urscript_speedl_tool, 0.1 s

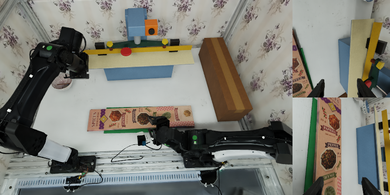R 18 699 283, -57 51 65, -2 -79 61, 58. L -265 565 482, -1 87 50, -4 -50 87, 48. Camera 840, 0 86 52, 100 0 0

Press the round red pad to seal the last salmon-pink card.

halt
